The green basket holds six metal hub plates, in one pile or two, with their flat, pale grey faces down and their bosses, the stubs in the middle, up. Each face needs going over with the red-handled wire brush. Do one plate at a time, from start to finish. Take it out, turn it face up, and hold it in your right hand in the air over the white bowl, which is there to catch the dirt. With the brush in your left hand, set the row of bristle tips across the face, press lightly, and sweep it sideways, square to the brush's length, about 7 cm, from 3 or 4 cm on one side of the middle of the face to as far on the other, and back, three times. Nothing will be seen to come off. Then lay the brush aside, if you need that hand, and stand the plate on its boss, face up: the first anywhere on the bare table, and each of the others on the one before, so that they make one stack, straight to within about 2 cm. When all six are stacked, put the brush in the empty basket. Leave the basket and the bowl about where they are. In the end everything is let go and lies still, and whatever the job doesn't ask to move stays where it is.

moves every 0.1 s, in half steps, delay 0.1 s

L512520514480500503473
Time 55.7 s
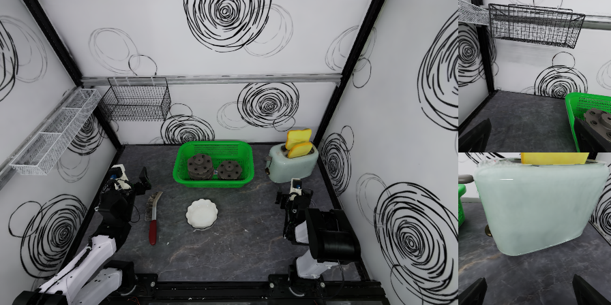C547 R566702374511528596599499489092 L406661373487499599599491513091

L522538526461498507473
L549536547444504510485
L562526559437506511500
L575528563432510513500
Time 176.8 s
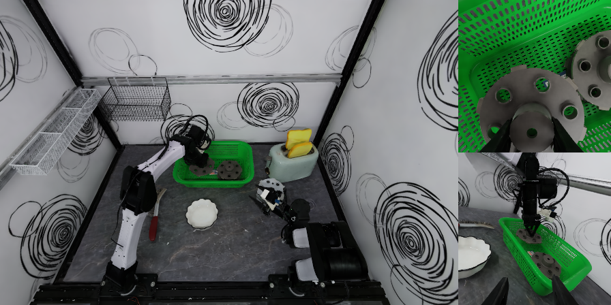C547 R518678355419494559554451569047 L466693410518590539590501457043

R416518489580498427500 L516334385522552494490
R415518488583494430500 L508398350507560501490
R415516485583492433500 L506434340499562504490
R415516479579490437500 L506440343499562501490
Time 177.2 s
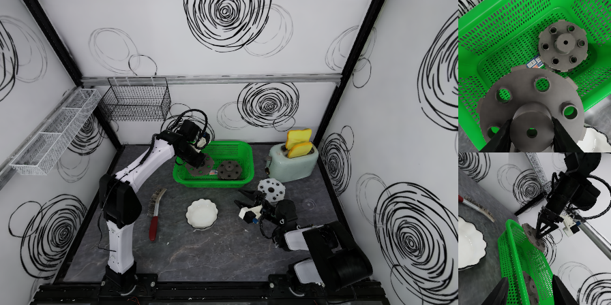C547 R503677349412493548528412538047 L466682389523592531577502436043

R416520478574490440500 L505436344501562499490
R430516480556492453500 L505424353504558493490
R443512484539492465500 L507420360507554490490
R467516496518498476500 L507424388510544487490
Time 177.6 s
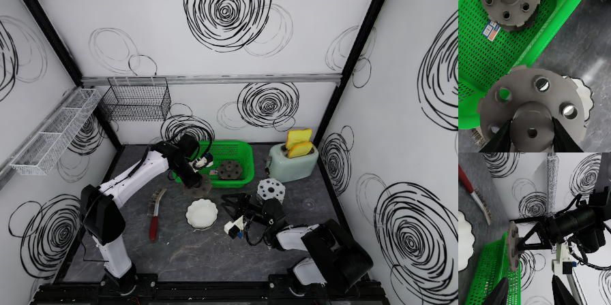C547 R491675344407494536507400503047 L465682364525595517556500417043

R483520503505502483500 L508434411508534486490
R495524509495506487500 L510442449508522486490
R496524507491506489500 L511446477510512484490
R496524507488506489500 L510448493511508486490
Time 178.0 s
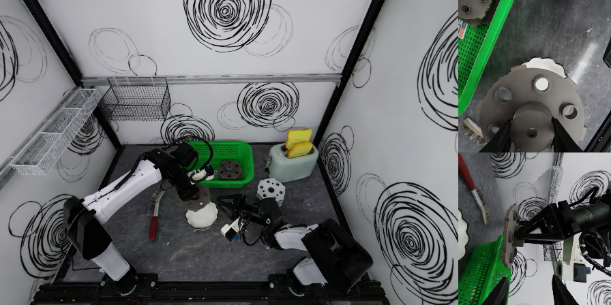C547 R489674344406495535504400496047 L465680353526596512545499411043

R496524507488504489500 L510448496511506486490
R497520506488504492500 L510448496510504484490
R497518506490504493500 L510448496510504484490
R500520503490502493500 L510450496510504484490
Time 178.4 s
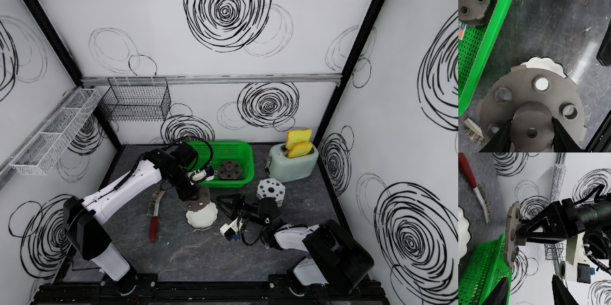C547 R489675344407497537502400497047 L465679353527595512544499410043

R500516503491500495500 L508458500510502487490
R501510501494500497500 L509470503505502491490
R500506500 L507486507
L504498507
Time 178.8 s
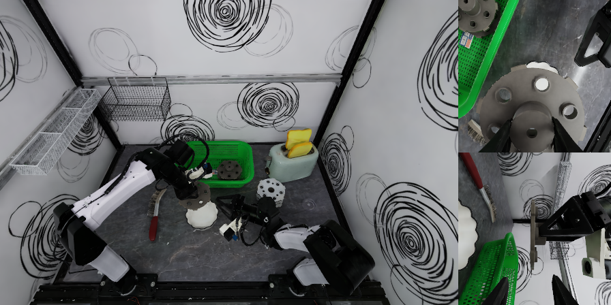C547 R489677344407501537500400501047 L466673352533593515542500409043

L502504504
L502506504
L500508503
R486498509500502500500 L502506504
R475496518500504500500 L502506504
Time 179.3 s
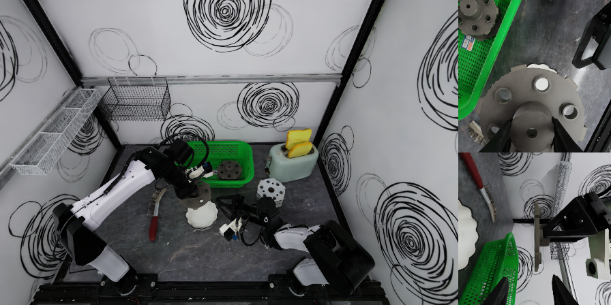C547 R488677345407501537500400500047 L467672352533593515542500409043

R475496518 L500506503
R473500516 L500506503
R476502513 L500502503
R472502512
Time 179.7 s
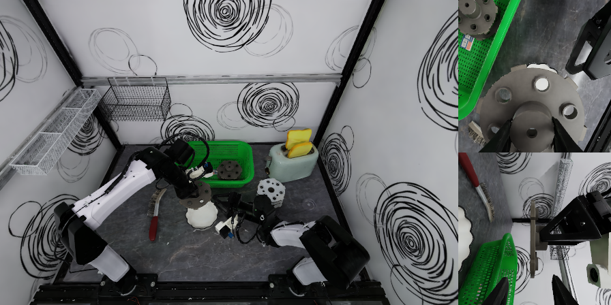C547 R484677347408501538499400501047 L467673352533593515542500409043

R476498510
R480498509
R482500507
R480502506
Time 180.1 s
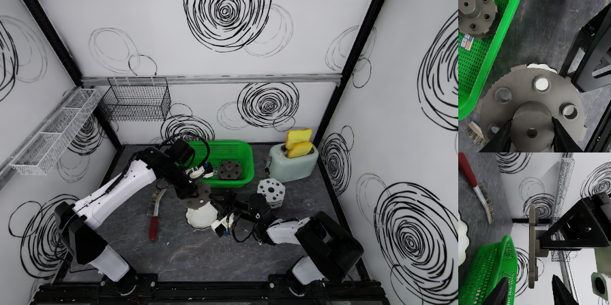C547 R481677348408501539499400501047 L467673352533593515542499409043

R479500505500498500500
R483498503
R489498503501498501495
R492502500500498500495
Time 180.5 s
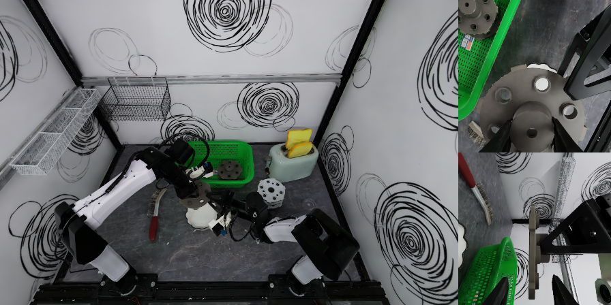C547 R479677349408501538499400501046 L467673352533593515542499409043

R493502499
R493500499
R494500500
R494500500
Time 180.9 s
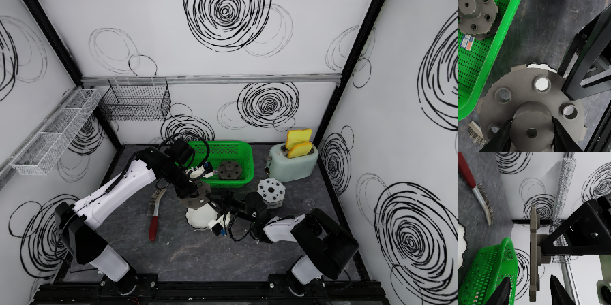C547 R479677349408501538499400501043 L467673352533593515542499409043

R497500500501500501492
R499496499501500501492
hold
hold
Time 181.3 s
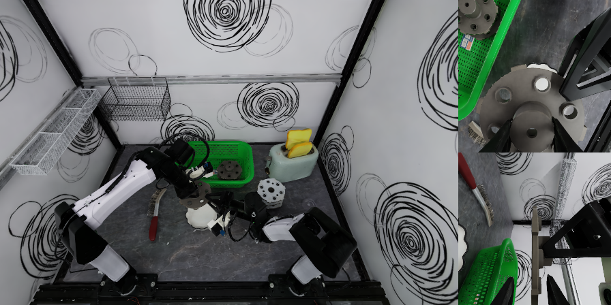C547 R478677349407501538499400501035 L467673352533593515542499409043

hold
hold
R500498500500500500465
R500498500500500500465
R500498500500500500486
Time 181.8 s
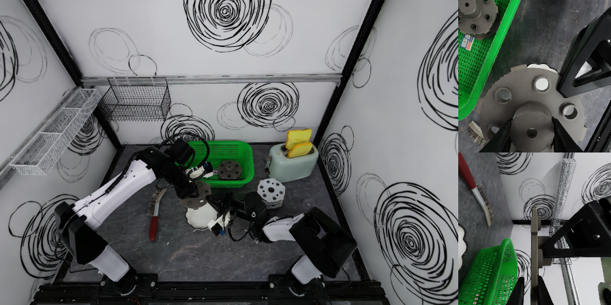C547 R478677349407501538499400500010 L467673352533593515542499409043

R501506499499500499495
R501506499499500499495
R501506499499500499495
R501506499
R501506499
R501506499
R501506499
R501506499
R501506499
R501506499
R501506499
R501504499
R501506499
R501506499
R501506499
R501504499
R501504499
R500504500
R500504500
R500504500
R500504500
R500504500
R500504500
R500504500
R500504500
R500504500
R500504500
R500504500
R500504500 L499500501501500499515
R500504500 L500500500501500499515
R500504500 L500500500501500499513
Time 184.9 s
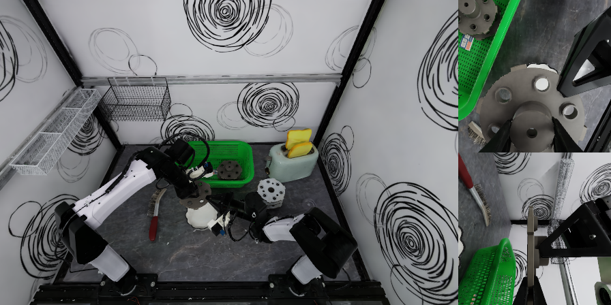C547 R479681348408507538495400506006 L468672354534592517542501409056

R496468504512500508495 L494508492
R489416512529500522495 L490516485490500507500
R488392513536498529495 L490520485490500507500
R486392512536498529495 L484498482489496509500
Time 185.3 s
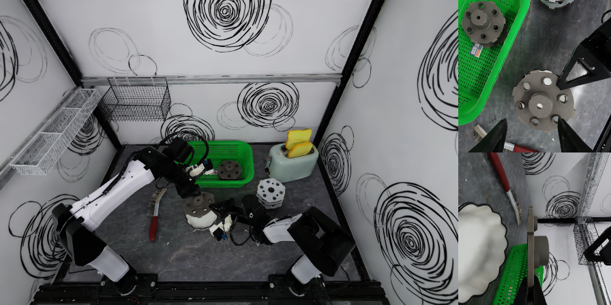C547 R480690347409519538486402516006 L468671354536591519543502410056

R487396510533498529495 L480476483489492509500
R490408507530498526495 L461466482499474504500
R496424502526498522495 L444474483507458498500
R499442499492500528495 L416512467508442497500
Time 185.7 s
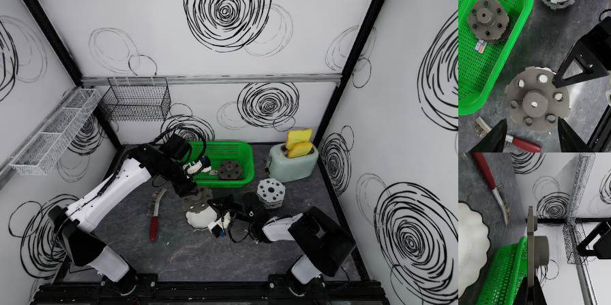C547 R479683349408510539493401508006 L464666352533592522550503414056

R500458497460500536495 L400530460513434493500
R501470496426500546495 L397550463515430493500
R501480496405500550495 L402558470515428493500
R504484496391500553495 L408566478515426493500
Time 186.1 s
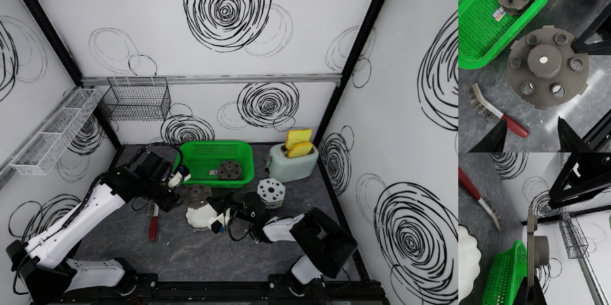C547 R478679348408504538509406533006 L447672342527589537575505434056

R504486496384500555495 L409570482514424491500
R507488496381500555495 L412576485514424491500
R507488496380502556495 L413578486515424490500
R510490496378502555495 L419584489515424490500
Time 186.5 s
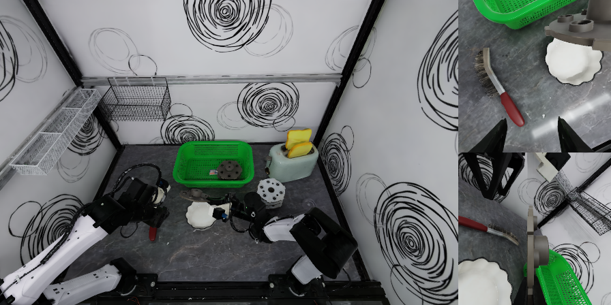C547 R478678347407504537529443577006 L433684336515586549593505464056

R511490497378502555495 L421588490515424490500
R513494495378502555495 L429590496514428491500
R514496497378502555495 L436590497514434491500
R514498497378502555495 L450582497507448496500
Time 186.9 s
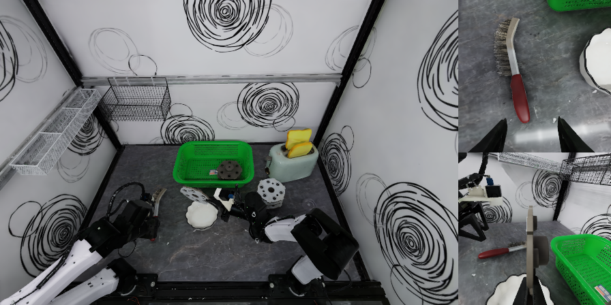C547 R478676346407503537538503593006 L422699332501583556600501497056

R515502495378500555495 L457570495504462498500
R517504494377500554495 L473542502504476501500
R517506494378500552495 L482522505504484501500
R515508495378500552495 L490508507506492503500
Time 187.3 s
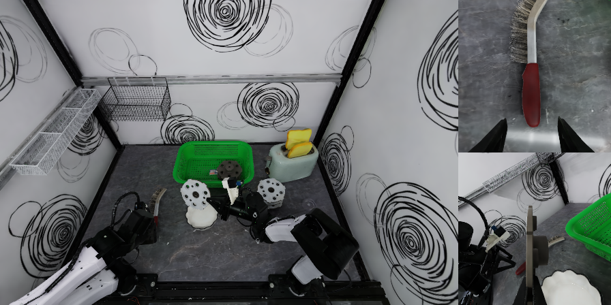C547 R478674346407502537532556577006 L418707331495583556599499511056

R515508495379500551495 L492508506503494503500
R515506495387500549495 L490508502502496504500
R515508495392502546495 L490510502500496506500
R515510495415502537495 L490510499500496506500
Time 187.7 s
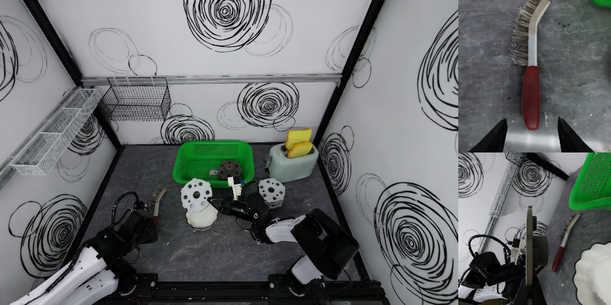C547 R479674346407502537515594532006 L418706331495582557599498513056

R514510497437502528495 L493508499
R513508498462504519495 L496506499
R511506500480504512495
R511508500490504507495
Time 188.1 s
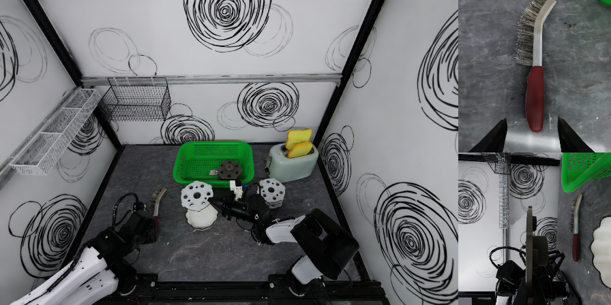C547 R480674346407501537501600501006 L417707331492582557599500515056

R511510500494504503495
R511512500
R511512500
R510510501
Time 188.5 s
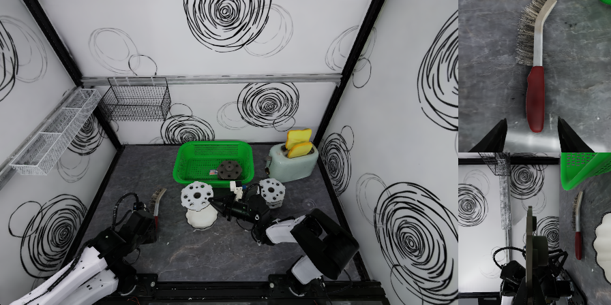C547 R480674346407501536500600498006 L417708331491582557599500515056

R507504504
R504500504
R502502504
R501504501
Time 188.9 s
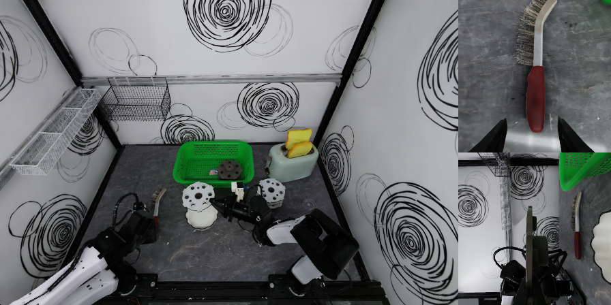C547 R481674346407500537499600499006 L417708331491582557599500515056

R500508503
R500508503
R499508501
R500506500
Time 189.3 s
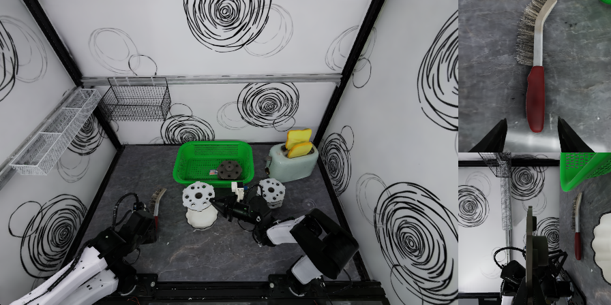C547 R481674346407500538499600499006 L417708331491582557599500515056

R500504500
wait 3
L507508515504506496500
L518514531508508494500
L518532539508510494500
